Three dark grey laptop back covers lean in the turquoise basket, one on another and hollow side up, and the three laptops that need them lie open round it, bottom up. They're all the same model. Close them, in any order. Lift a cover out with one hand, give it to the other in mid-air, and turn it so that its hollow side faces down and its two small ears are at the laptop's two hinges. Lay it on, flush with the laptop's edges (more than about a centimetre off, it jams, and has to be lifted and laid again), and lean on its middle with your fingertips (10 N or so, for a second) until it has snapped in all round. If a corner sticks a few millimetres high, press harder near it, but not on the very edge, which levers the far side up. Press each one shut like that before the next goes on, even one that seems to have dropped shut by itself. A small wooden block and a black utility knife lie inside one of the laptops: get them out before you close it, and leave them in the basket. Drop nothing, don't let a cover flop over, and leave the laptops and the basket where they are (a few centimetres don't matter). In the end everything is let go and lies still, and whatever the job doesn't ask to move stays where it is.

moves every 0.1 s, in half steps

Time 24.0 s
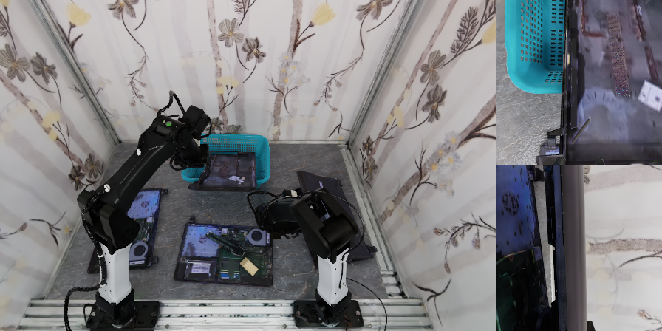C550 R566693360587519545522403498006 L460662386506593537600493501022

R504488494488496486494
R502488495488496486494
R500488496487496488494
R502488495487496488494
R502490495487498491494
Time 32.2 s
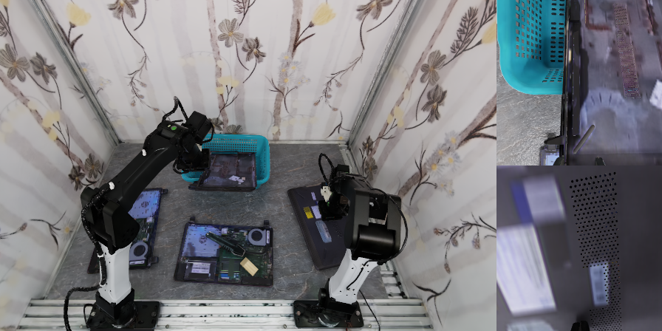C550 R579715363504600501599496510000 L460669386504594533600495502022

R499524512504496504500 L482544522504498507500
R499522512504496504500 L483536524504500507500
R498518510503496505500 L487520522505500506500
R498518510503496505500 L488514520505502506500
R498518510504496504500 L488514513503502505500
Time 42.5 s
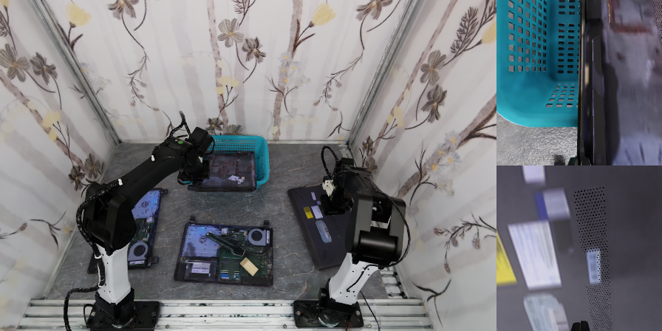C550 R579707364502600503599498512000 L456684389499594535600500503004

L496530509
L496530509
L495526507498498505514
L495526507498498505506
L492528502494498505500
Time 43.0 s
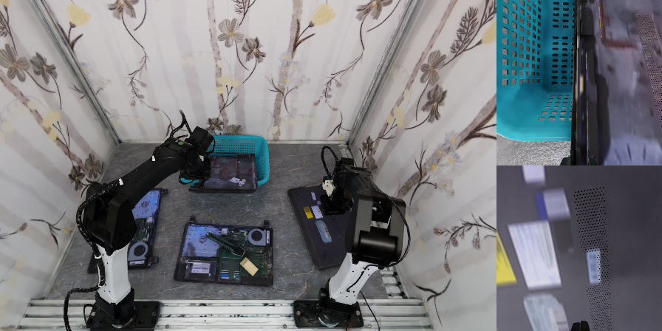C550 R579707364502600503599498512000 L458684392502592540600497503012

L485534488487498509500
L482536482486498512500
L483536480486498512500
L484536481485498510500
L486532485487498509500
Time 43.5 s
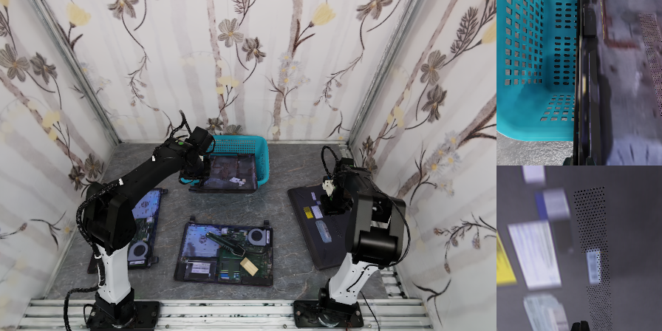C550 R579707364502600503599498512000 L457684391500592539600499503010

L490526489488498506500
L495520494491500505500
L497510499
hold
hold
hold
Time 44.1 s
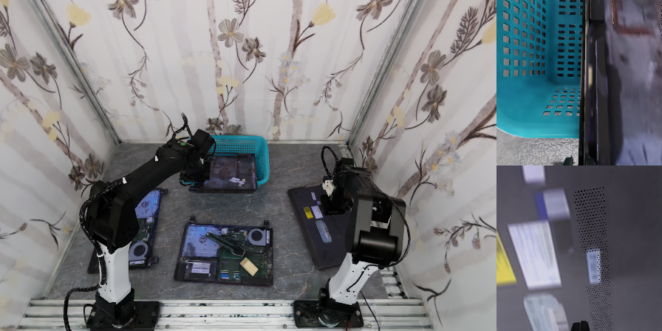C550 R579707364502600503599498512000 L456687390498594535600501503010

L503500501500500500490
L505500502500500500490
L504500500
hold
hold
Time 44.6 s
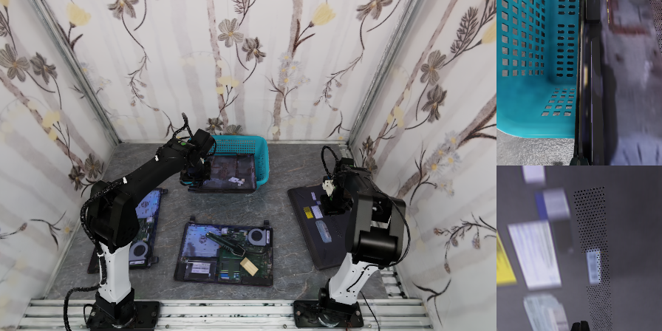C550 R579707364502600503599498512000 L456687390497594534600502503002

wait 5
L500494500
L500486500
L501476497
L499466494
L501454493
L501444493
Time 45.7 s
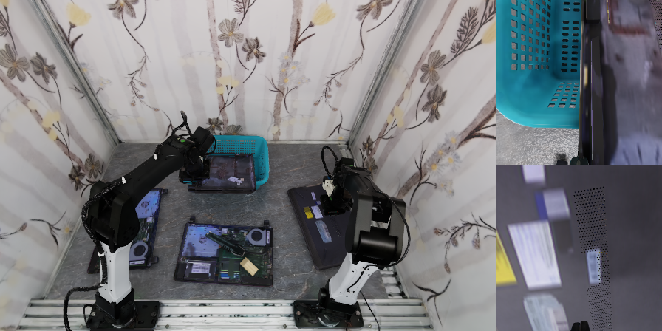C550 R579707364502600503599498512000 L456684389496595532600503504002

L504446496
L506452499505502497498
L507466501507502496498
L509474504507502496498
L510480506507502496498
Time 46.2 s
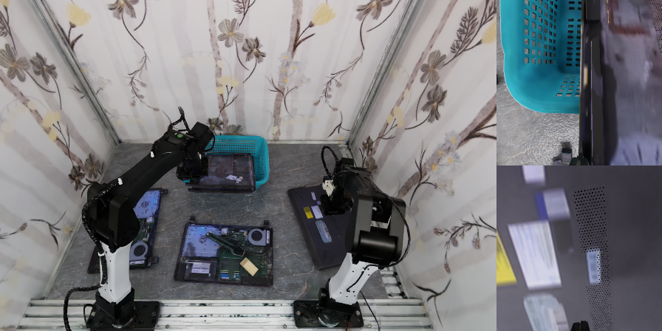C550 R579707364502600503599498512000 L455680387495595530600504505002

L511480508509502495498
L513478512511502495498
L513478513511502495498
L513480513511502495498
L511480512511502495498
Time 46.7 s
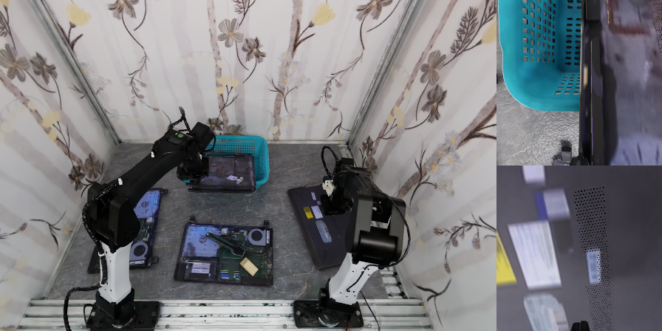C550 R579707364502600503599498512000 L456680387495595531600504504002

L508482512509500495498
L504484507507500496498
L502486504
L501488502
L500490500
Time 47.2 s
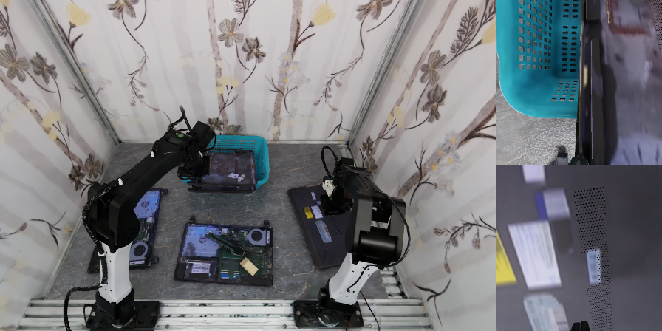C550 R579707364502600503599498512000 L456679389496594533600503504002

L499490498
L499490498
L499492498
L499496498
hold
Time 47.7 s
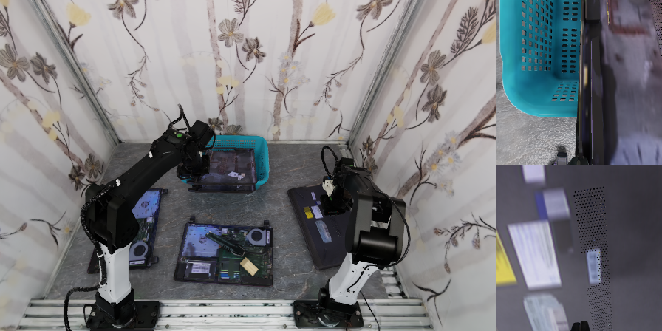C550 R579707364502600503599498512000 L456677389497594535600502504002

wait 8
R494496496500504504500 L500486491501504502498
R487490493499506507500 L500470482504506504498
R476480488496514511500 L499452476509510504498
R465472484497518515500 L497438468510512506498
R450458476494530523500 L493418454514518511498
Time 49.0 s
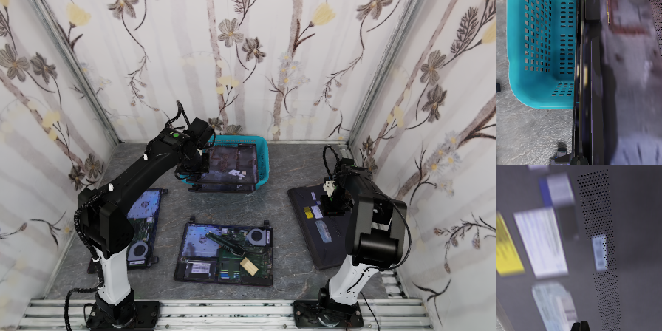C550 R577705361499600500600501505000 L458670386498591540600502501002

R435444473492536529500 L488406441517522516498
R424432469490542534500 L485398431520528521498
R418424467489546537500 L484394425523530524498
R416424462488548538500 L483404426524534530498
R413422461486550539500 L484418432523534536498
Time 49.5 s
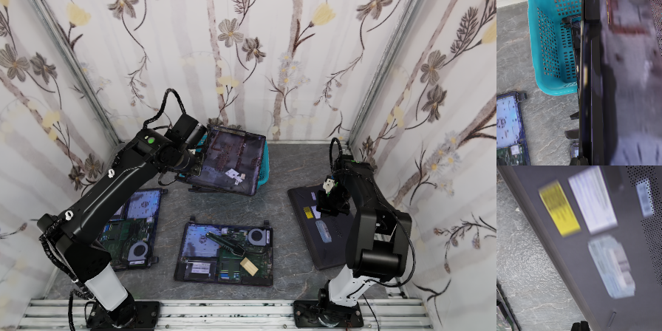C550 R565693355482598498597517481000 L458646372500582557598511483002

R411420462484550539514 L486436442520536539498
R414418463482550540508 L491450451519536542498
R414418463481550541508 L499456462517538543498
R416416462481550541500 L503458467519538542498
R417414464481548541508 L511462474520538544498
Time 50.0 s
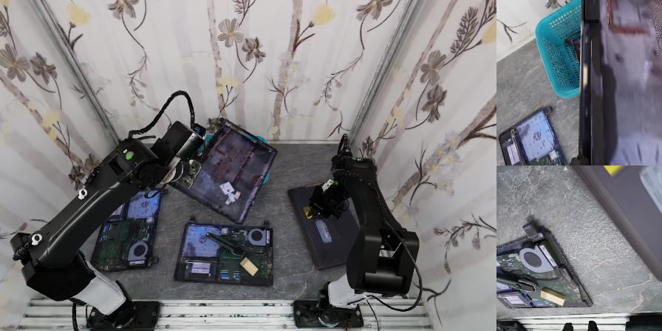C550 R551679348463593498582532452012 L460634361501574567586534462002

R417410464481548541506 L515460477522538543498
R419408465479548542509 L521460480521536541498
R421406464477548543506 L524462481523536540498
R424404465475546544509 L527464482523536540498
R426404466475546544506 L529468483523536542498
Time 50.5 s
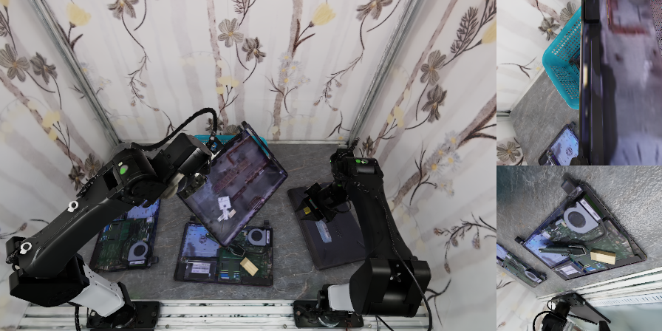C550 R539663341445583503557540429025 L466628354505567574563556446002

R431400465476544546509 L529470483522534543498
R434398466476544546506 L532470484523534542498
R439396468474542547509 L529472481523532542498
R443396468474540547506 L528478479522532543498
R452406471475536544507 L521480476523530545498
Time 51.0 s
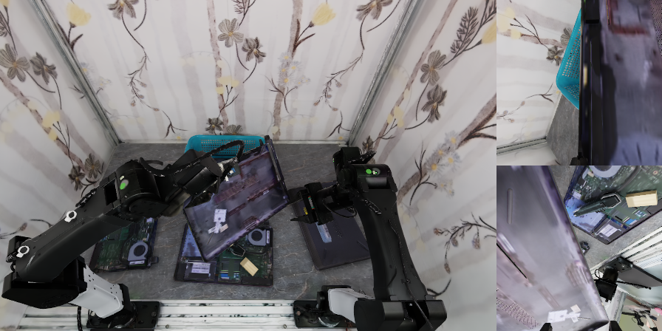C550 R529647334430570511527541413039 L473624347510560579532573440002

R458414474478530540500 L516480474523528545498
R466430481481522534500 L509482473522528547498
R472442489485516528500 L503488474521526550498
R479458497488508522500 L497492477522526552498
R480466501495504516500 L495496476521524554498
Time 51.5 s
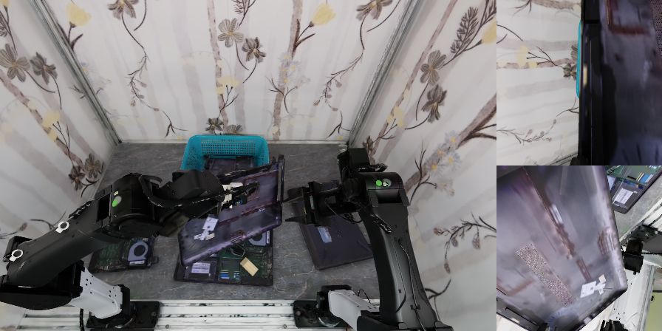C550 R526638330423562515509534406042 L476620339515554583501584445002

R484472504498500514500 L493500477522524556498
R487476505502498513500 L495504478523522558498
R488476506504498512500 L497508481521522559498
R488478506505498509500 L496508484522522561498
R490478507505498509500 L500510487524522560498
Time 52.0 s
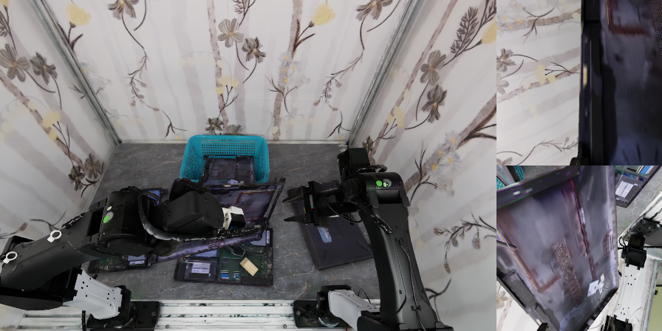C550 R525637329422560515507532405042 L477618332518549585469585457002

R490480507506496508500 L503510487524522562498
R493486508505498506500 L512510489526522561498
R495494507 L521508492526522561498
R498500505 L535512494527522562498
R500502504 L549514495527522562498
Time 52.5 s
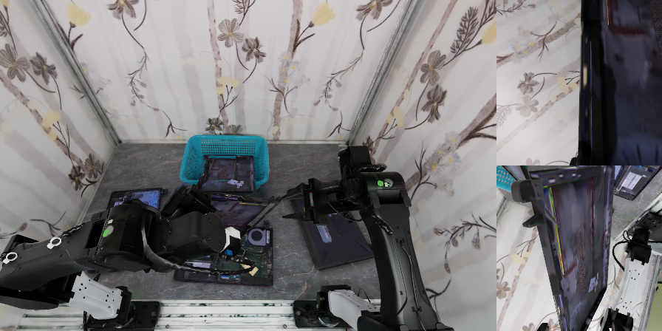C550 R524635330419557516507535406042 L480618328521545587439576475002

R501504502 L573524499529522562498
L594526499529522562498
L613530501528524555498
L624530502527524554498
L612528504524520544498
